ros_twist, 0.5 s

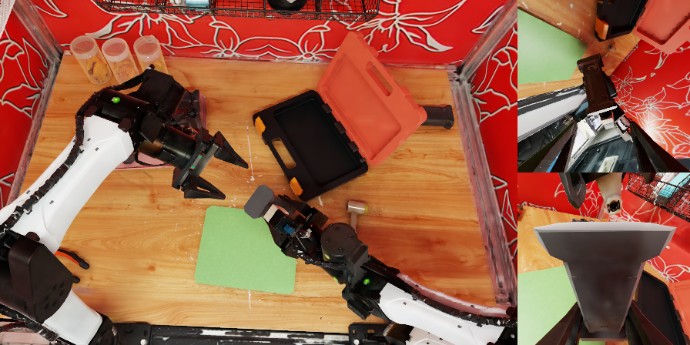R 243 -50 131, 69 66 -30, 72 -58 38, 50. L 269 39 226, -25 -82 -52, 55 -56 63, 74. Camera -2 -4 852, 41 -1 -91, 0 -100 2

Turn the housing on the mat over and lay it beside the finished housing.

right_twist: {linear: {x: 0.047, y: -0.134, z: 0.005}, angular: {x: 0.47, y: 0.62, z: -0.88}}
right_gripper: {position: 0.008}
left_twist: {linear: {x: 0.107, y: 0.097, z: -0.059}, angular: {x: 0.06, y: -1.11, z: -0.59}}
left_gripper: {position: 0.060}
